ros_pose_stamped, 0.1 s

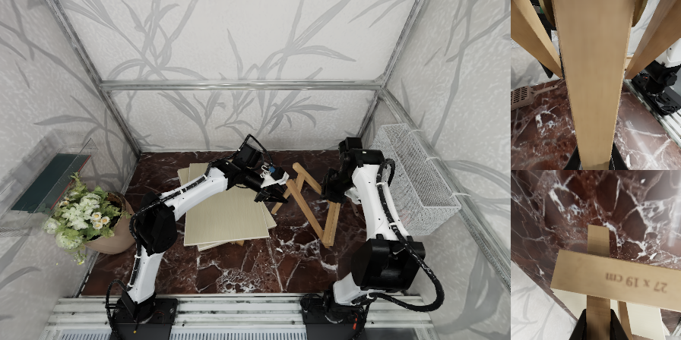R 310 -288 233, 21 23 -95, -95 26 -15, 18. L 293 -155 240, -34 -87 -36, -93 37 -2, 18. Camera -119 -57 880, 64 0 -77, 0 -100 0
right_pose: {position: {x: 0.3096, y: -0.2876, z: 0.2332}, orientation: {x: -0.607, y: 0.779, z: 0.025, w: 0.156}}
right_gripper: {position: 0.0177}
left_pose: {position: {x: 0.2928, y: -0.1548, z: 0.2405}, orientation: {x: 0.460, y: -0.684, z: 0.324, w: 0.464}}
left_gripper: {position: 0.0185}

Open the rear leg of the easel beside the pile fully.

right_pose: {position: {x: 0.3082, y: -0.2902, z: 0.2329}, orientation: {x: -0.609, y: 0.779, z: 0.018, w: 0.148}}
right_gripper: {position: 0.0041}
left_pose: {position: {x: 0.2938, y: -0.1528, z: 0.2415}, orientation: {x: 0.461, y: -0.684, z: 0.323, w: 0.464}}
left_gripper: {position: 0.0045}
